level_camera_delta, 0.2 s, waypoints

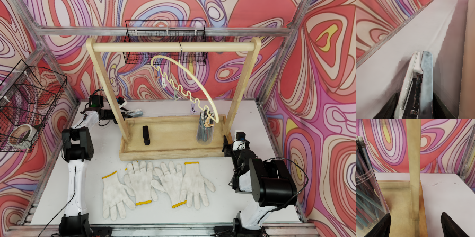R 250 765 522, -5 8 100, 100 0 5, 69. L -295 866 753, 78 48 41, 47 -2 -88, 45. Camera 884, 0 77 64, 100 0 0

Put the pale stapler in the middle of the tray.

R499501500500500500501 L500500500501501501455
